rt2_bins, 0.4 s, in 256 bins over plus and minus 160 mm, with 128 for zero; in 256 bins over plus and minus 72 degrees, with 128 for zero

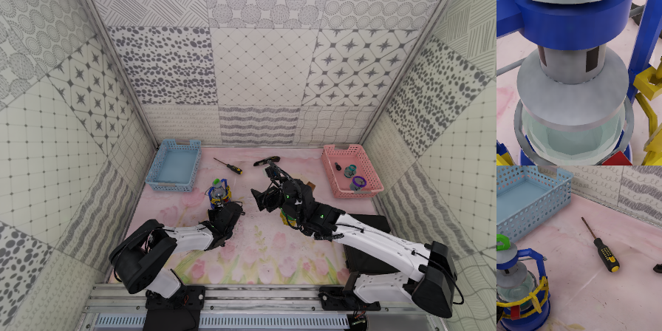R 298 2 271, 75 54 -38, 59 -81 0, 85. L 329 171 89, 87 19 -46, 21 -98 -1, 4. Camera -112 59 886, 63 0 -77, 1 -100 1

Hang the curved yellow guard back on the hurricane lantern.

0 128 128 128 128 128 128 28 128 126 128 126 127 127 255
